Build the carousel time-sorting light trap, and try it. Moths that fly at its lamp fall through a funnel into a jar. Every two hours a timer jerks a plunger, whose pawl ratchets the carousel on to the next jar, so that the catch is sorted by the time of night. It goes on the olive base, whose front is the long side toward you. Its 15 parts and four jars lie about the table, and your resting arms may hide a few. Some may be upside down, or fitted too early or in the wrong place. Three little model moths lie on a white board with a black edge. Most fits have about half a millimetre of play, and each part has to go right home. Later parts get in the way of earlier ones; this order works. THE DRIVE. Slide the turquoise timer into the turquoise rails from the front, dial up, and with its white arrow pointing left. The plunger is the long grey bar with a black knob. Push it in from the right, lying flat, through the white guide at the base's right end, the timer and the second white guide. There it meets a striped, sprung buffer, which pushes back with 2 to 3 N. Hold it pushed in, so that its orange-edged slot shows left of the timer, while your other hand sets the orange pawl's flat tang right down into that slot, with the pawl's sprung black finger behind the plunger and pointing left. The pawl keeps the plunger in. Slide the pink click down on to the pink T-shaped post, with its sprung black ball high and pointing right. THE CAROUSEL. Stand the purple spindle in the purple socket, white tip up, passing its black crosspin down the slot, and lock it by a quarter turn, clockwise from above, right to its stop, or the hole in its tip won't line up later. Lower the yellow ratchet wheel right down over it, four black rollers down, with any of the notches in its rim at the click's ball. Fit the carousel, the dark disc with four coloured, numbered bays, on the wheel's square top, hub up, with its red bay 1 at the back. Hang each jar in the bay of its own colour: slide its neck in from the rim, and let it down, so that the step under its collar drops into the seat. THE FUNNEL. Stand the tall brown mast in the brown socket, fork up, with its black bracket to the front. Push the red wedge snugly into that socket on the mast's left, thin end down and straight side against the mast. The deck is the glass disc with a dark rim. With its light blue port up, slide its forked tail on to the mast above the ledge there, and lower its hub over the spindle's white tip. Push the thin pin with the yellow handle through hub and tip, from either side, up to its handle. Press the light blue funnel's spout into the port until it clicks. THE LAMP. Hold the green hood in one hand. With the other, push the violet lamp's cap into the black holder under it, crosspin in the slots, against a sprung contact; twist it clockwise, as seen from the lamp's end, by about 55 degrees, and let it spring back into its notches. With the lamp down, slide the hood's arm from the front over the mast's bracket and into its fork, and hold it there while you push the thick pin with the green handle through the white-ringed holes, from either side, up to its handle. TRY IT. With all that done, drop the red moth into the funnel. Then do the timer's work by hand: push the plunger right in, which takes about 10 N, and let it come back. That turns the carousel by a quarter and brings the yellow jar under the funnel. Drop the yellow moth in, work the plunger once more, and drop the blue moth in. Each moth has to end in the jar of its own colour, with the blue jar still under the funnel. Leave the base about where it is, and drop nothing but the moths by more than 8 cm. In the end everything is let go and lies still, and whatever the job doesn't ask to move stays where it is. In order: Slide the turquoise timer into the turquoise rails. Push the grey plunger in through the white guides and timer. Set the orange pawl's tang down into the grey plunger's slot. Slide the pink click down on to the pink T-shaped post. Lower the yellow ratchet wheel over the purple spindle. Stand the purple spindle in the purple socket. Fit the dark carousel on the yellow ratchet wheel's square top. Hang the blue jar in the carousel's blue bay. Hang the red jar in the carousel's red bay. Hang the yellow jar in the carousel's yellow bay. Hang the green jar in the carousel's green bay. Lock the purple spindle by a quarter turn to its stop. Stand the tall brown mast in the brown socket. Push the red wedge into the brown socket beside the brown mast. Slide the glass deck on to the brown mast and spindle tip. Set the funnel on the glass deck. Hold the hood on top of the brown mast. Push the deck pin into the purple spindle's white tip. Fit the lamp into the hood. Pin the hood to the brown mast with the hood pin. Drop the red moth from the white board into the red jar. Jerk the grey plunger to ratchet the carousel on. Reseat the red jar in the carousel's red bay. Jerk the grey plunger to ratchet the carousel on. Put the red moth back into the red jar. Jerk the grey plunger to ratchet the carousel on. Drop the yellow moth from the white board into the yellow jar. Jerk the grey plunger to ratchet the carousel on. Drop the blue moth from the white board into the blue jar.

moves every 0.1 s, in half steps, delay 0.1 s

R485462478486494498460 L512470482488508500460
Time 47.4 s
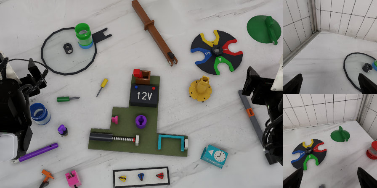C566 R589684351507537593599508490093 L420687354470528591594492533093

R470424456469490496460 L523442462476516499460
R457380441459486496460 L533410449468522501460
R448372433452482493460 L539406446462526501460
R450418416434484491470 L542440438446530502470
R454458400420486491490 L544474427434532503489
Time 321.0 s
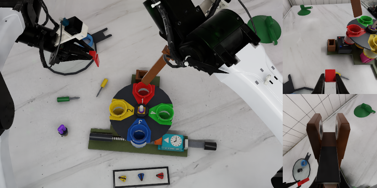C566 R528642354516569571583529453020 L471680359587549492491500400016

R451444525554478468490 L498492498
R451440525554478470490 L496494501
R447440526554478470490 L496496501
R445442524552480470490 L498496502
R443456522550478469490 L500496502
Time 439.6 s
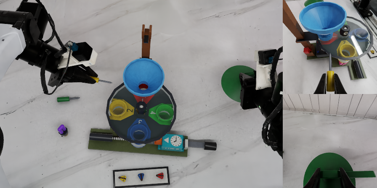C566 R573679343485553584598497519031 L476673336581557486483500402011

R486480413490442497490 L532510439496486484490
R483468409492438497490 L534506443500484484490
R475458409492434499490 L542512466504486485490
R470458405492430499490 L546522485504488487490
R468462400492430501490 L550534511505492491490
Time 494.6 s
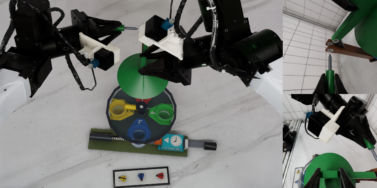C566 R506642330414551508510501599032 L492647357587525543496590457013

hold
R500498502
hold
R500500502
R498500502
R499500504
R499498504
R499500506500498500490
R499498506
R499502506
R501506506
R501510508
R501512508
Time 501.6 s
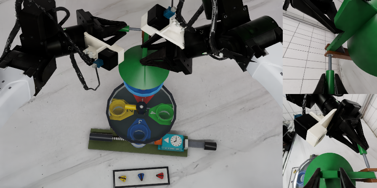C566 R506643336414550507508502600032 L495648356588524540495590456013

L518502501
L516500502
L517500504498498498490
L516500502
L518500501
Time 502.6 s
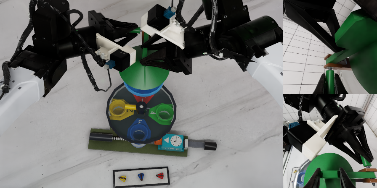C566 R506643336413550506508502600032 L502648356589524539495589455013

L513500504
L508500503
L508500501
L508500501
L508500501
L508500501
L508500501
L506500501
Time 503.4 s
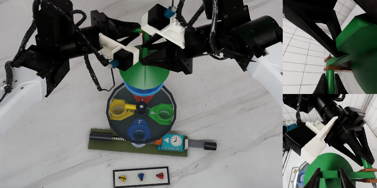C566 R507643336414550507509501600032 L503648356588524540496589455013

L506500501
L500500500
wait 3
R500498498500498500522 L500500500500500500530
R500500498500498500522 L500500500500500500530
R500500498500498500520 L500500500500500500523
L490502503
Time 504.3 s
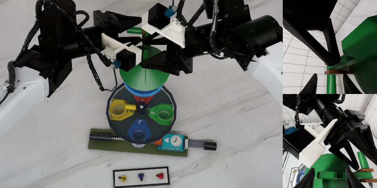C566 R506642336413549507509501600052 L504647356589524540496589455041

R500504498 L492502503
R500504498 L492502501
R500504498 L494502501
L496502501
L496502501
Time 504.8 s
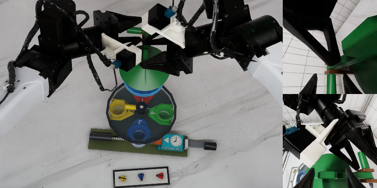C566 R507642336413550507508501600052 L504647356589524540496589455041

L496502501
L496502501
L496502499
hold
hold
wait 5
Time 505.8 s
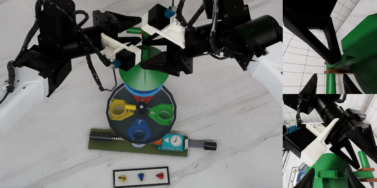C566 R507642336414550506508501600052 L504648356588524540496589455041

hold
R524486499 L474492488
R550472495 L450486477498502500500
R566460485500502500500 L434474461
R579458475500504498500 L432464449
R571462458500504498500 L449458437500506502500
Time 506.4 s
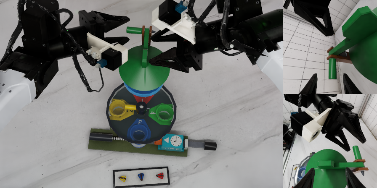C566 R514640337414551508510502599052 L494644353588524542498589454041

R563460447502504500500 L458460431499506504500
R555464448502504500500 L466466432495506505500
R557496447500504498500 L476476427485500506500
R561530449495506497500 L481484424477492505500
R560560451494506497500 L493492418467484507500
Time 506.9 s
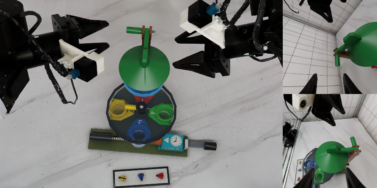C566 R525636330415551512514500599052 L486634340587526541497587452041

R554564456497506496500 L498498415458476506500
R547564461502504498500 L507510418452472507500
R544560468506504499500 L506518426449468509500
R542560472508504501500 L505524435447464510500
R540560472508504501500 L504524439447462510500
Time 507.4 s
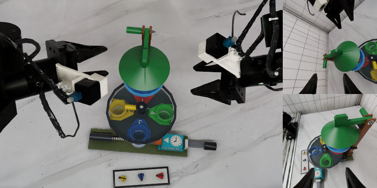C566 R535650323417555513519506598052 L488631323581539544502573432041

R540560472508504501460 L504528439449460509500
R540560472508504501460 L504532439451458509500
R540562472508504501466 L504544443453458511500
R539564472508504501487 L505550447455458510500
R539564472508502501500 L506558459461460510500
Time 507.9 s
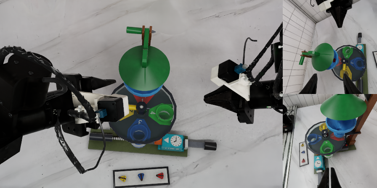C566 R544664317419556517524505597000 L493637307571557542511550414041

R539564472508502501500 L509564466467462507500
R538564470508502501500 L510574472473466506500
R538566468508502499500 L513582476475470506500
R538566466508502499500 L517580477478472505500
R538566468508502499500 L522572481482474503500
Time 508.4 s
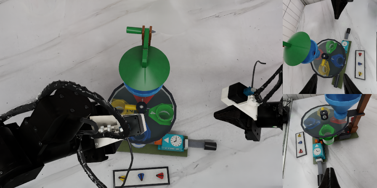C566 R552679313420557520528505596000 L496652298560570539522532408041

R538568466508502499500 L528568482484474500500
R536568467506502499500 L532568483484474500500
R535572465 L534570483484476498500
R533574465504502501500 L536570483484476498500
R533576463 L536570481484476498500
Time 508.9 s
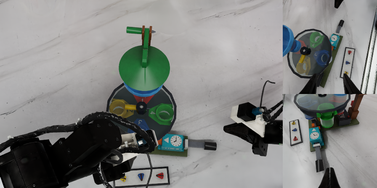C566 R561692309422558525532502595000 L500667291554577534532519407041

R531574463504500499500 L538568481484478498500
R518568469504500499500 L537570479484478498500
R502566469 L537570479486478498500
R477552477 L539570476486478498500
R462540487 L537570477486478498500
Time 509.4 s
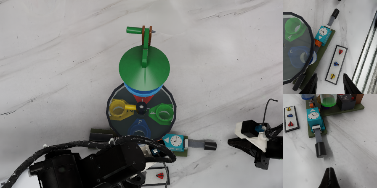C566 R564706304423558526533501594000 L506681284548583528541507409041

R467524495 L529548488492482497500
R482510499 L527542490494484497500
R496502501500508502500 L525538490494486497500
R497502492498506502500 L525542488494490499500
R494502487494504503500 L517540490496492501500
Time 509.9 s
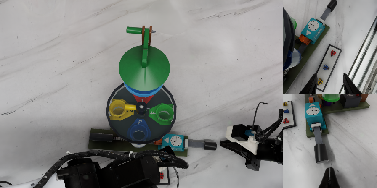C566 R561708305424558528532497595000 L510690281545586525549499413041

R494502483494504503500 L518534496
R494502485494502503500 L518528499
R494502489 L516528502
R497500494 L514526502502500500500
R497500496 L514526502
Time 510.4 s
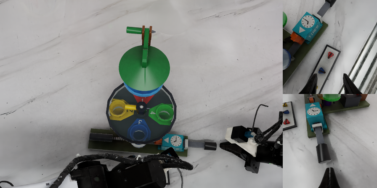C566 R560708304424558528534500594000 L512694280545586524552497415041

R497500496 L514526502
R497500496 L512528500
L510522499
L508516499
L506512499
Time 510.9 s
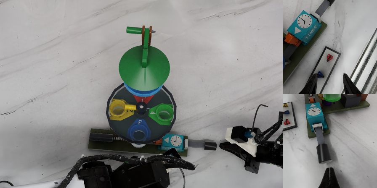C566 R560708304423558528534500594000 L514697281545586524552497415041

L504512499
L502512498
L502512498
L500512498
L500508500
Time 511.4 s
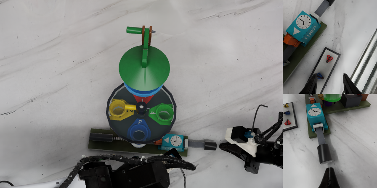C566 R560708303423558527534500594000 L514698280545586524552497415041

hold
hold
hold
hold
hold
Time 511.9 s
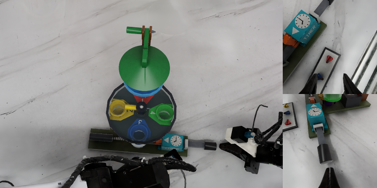C566 R560708303423558527534500594000 L514698281545586525552498415041

hold
L511520509
L520536515502500502500
L523538517
L523532517
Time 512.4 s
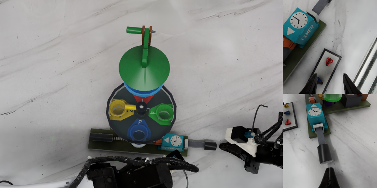C566 R560708303423558527534500594000 L516704281543587525552499414041

L525520517503500495500
L521514517503500495500
L517516518
L514512516
L512512516
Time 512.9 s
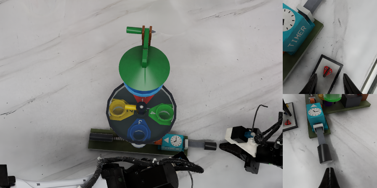C566 R560708303423558527534500594000 L519709282543587525551500414041

L510510515
L508510515501498496489
L504512514502498498489
L502514512500498498493
L499510510
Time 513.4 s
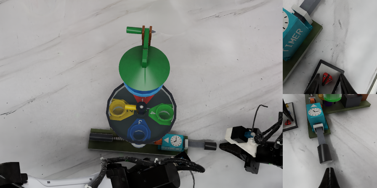C566 R560708303423558527534500594000 L521711283545585526550500414031

L495510509
L493510507
L491510507
L491510505
L490510503
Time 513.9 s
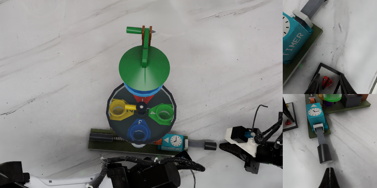C566 R560708303423558527534500594000 L522711284546585527551499414031

L490510501
L490510499
L490510499
L490510497499500504478
L492508497499500504478
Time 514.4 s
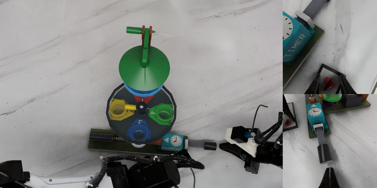C566 R560708303423558527534500594000 L522711285546584527551499414020

L491508495499500504489
L491510493499502504495
L491508493499500504495
L491508493499502504495
L491508493499500504504
L491508493
L491510493
L491508493
L491508493
L491508493
L491508493
L491508493
R522468513491496495500 L494470497
R542434524484494490500 L496432501500500502500
R546432528485492492500 L484406502502500498500
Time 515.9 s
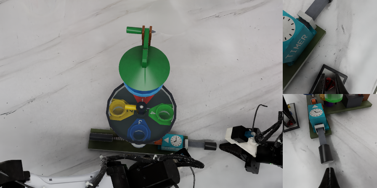C566 R562704306423559524532502595000 L520710285543586526551500414015

R536452509487492496500 L477384505505500489500
R517482477480492503500 L477376509507500481500
R506500471485494506500 L471382508509502481500
R503506481495496507500 L460396504507502481500
R498512488503498508500 L450404501508504483500
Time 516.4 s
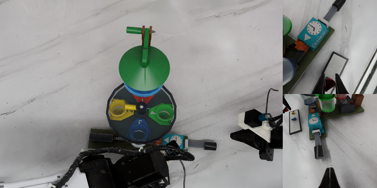C566 R566699307421559519528507596000 L512694287546584529553500415015

R497510490503500508500 L462426499506504487500
R495512493505500509500 L461428497506504487500
R494512499509502509500 L459426498506506485500
R494518499510502511500 L447414499508504483500
R496512501509504509500 L462422499508504483500
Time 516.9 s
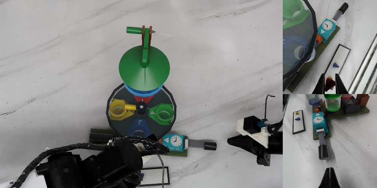C566 R563702304418554518526507596000 L501683288550581531553500415015

R497512505511504509500 L463426497508506483500
R497512505511504509500 L459428498508508485500
R494518501512502510500 L450414501509506481500
R496514503509502509500 L465420499509508481500
R494516503512504510500 L472418514514510472500
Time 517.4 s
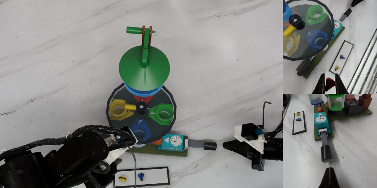C566 R561706303414548519525506597000 L490674289553578534554500416015

R492518503514504512500 L478412531519512463500
R492518501512504512500 L483412535523510462500
R499508506511502507500 L502422540528516456500
R504500512510502503500 L519434548533522451500
R506496511508502501500 L530440567538520442500
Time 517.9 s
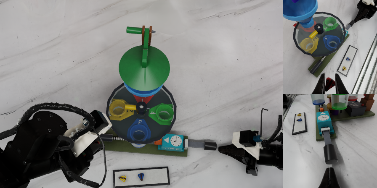C566 R559709302412542522525503597000 L482668297563567539555496417015

R505496509506504501500 L541430575546522437500
R505498507 L552418580551524434500
R505498505 L552410584557522433500
R505498503 L550402580560520437500
L544394569558518441500
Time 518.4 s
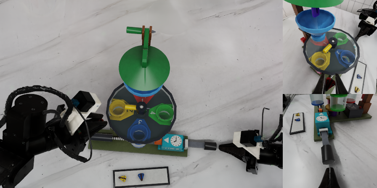C566 R560709303412541524526500596000 L485674313579544542551489415015

L538386557557516446500
L530386538550514457500
L524396529545512461500
L519404524540510466500
L515418522536508469500
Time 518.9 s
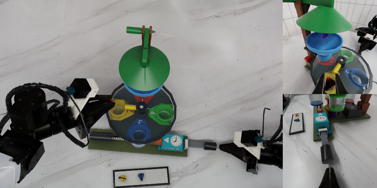C566 R560709303412541524527500596000 L489669322587520544546493412015

L512426516533508473500
L512424514531506475500
L512424512531506475500
L510428513529506478500
L508434511527506478500
